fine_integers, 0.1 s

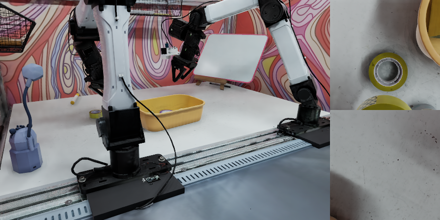R 411 -64 118, 30 17 -94, 50 -87 0, 58. L 329 241 95, 18 -39 -90, -90 -44 1, 48. Camera -461 437 320, 85 -42 -32, -45 -89 0
41143,-6450,11848,-29085,-7749,-5151,5763,32852,24064,9492,24130,-15083,5376,4760

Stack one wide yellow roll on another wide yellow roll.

41134,-6454,11836,-29086,-7750,-5148,5632,34437,21562,7104,24313,-15159,5244,3694
